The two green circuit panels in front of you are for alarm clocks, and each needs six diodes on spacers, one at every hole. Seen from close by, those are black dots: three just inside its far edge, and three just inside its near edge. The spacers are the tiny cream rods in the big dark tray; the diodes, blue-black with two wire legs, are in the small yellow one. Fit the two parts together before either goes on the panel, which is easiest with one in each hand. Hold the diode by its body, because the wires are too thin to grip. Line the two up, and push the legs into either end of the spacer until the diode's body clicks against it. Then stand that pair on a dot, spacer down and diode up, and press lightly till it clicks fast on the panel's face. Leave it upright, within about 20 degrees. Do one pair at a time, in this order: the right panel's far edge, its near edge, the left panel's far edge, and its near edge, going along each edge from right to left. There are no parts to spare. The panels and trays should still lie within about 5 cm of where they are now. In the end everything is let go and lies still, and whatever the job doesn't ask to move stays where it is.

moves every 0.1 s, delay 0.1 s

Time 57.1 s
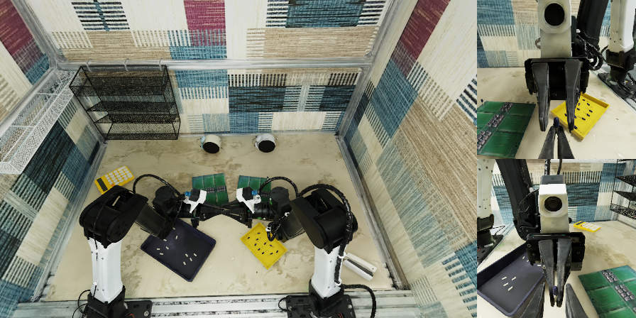C551 R483691349400505507507507599042 L484691349600499493493501400003

R505480503508501504513 L500507501496500502500
R505475503508503497507 L500510501495500502500
R504472503508505489500 L500510501495500502500
R502468504509508483500 L500509501495500502500
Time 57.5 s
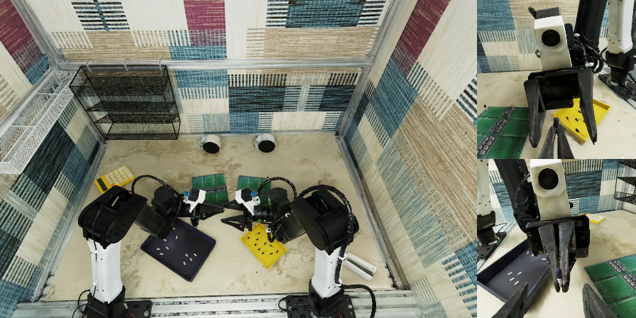C551 R484691347401511507508511599055 L484690349600499493493502400003

R502474506508509479500 L500509501496500502500
R501486507504510476500 L500508501497500502500
R503494508501511474500 L500506501
R503495507501512473500 L500504501
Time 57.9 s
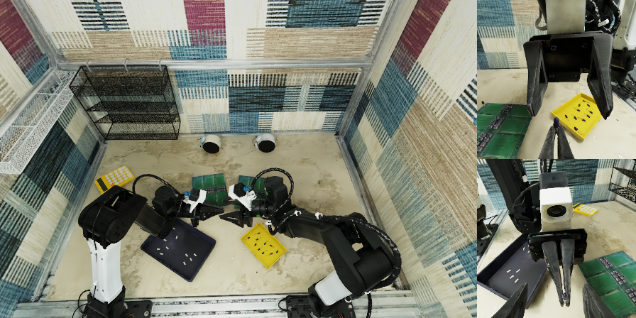C551 R483685347406532514517507598055 L484692350600501493493498400003

R502491506502512473500 L500502500
R502490507504511474500
R502489508505511475500
R505491512505510483495
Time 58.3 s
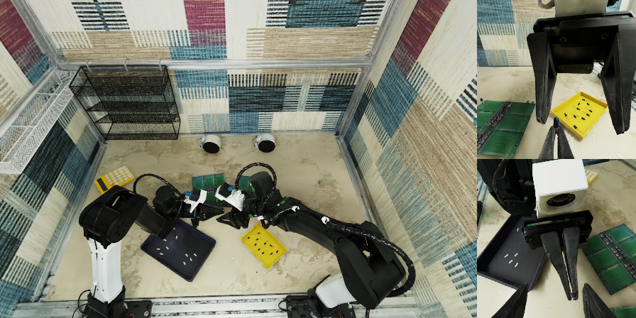C551 R481688345421559517526506596055 L484693350600501493493498400003

R506492515506507490495
R506493517506505496492
R502490518506504500492
R499485520508503502492
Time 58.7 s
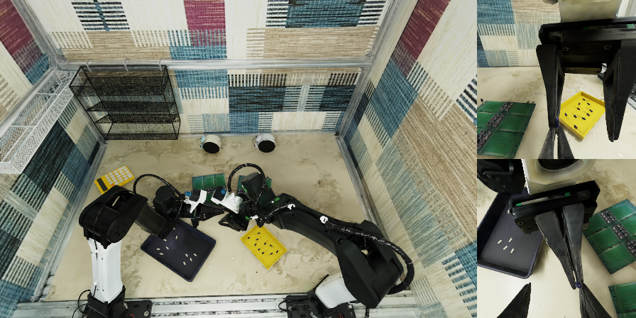C551 R484693344430570518531506595045 L484693350600501493493498400003

R497483520508502504492
R497481520508502504494
R496477520509502505500
R495475520510501506500
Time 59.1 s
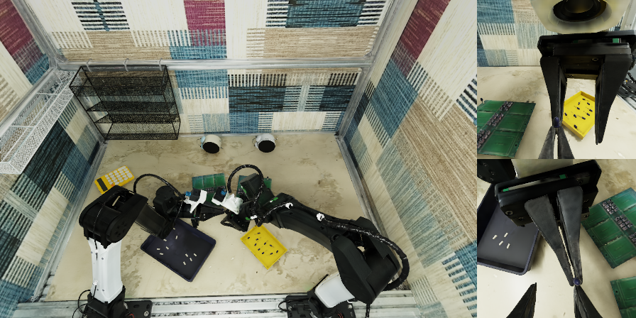C551 R485696344433572517532507595037 L484693350600501493493498400003

R494473520511501507500
R494472520511501507500
R493472520511501507500
R493472520511501507500
R493474518510500507500
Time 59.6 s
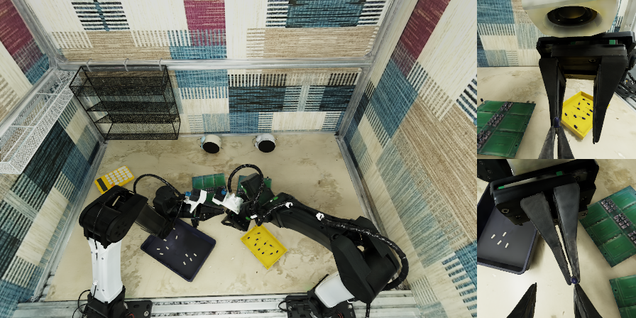C551 R485695346432571519533506594037 L484693350600501493493498400003

R494478513509500506500
R496485507506500504500
R498490502503500502500
R499493500
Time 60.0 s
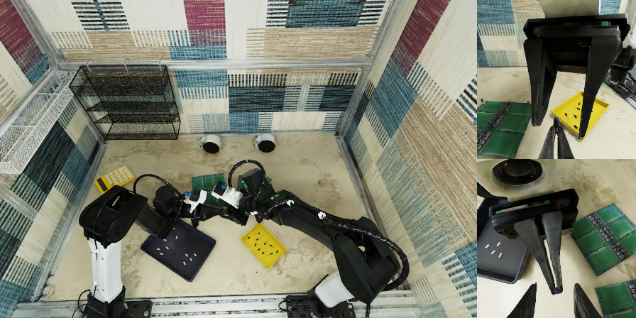C551 R483690349430567523533501594037 L484693350600501493493498400003

R499496500
hold
hold
hold
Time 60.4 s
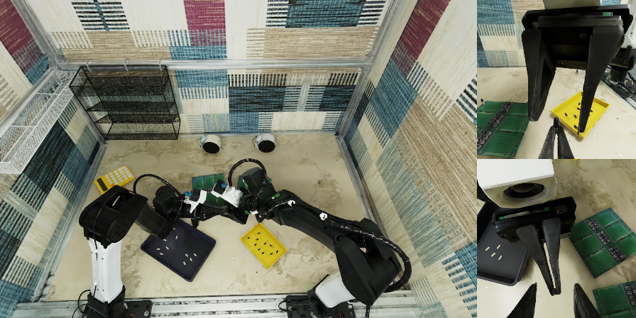C551 R483689350429566524533500594037 L484693350600501493493498400003

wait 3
R501502499
R501502499
R501502499
R501502499
R501502499
R501502498
R501501499
R501501499500499500495
R500501499500499500495
R500501499500499500492
R500500499500499500492
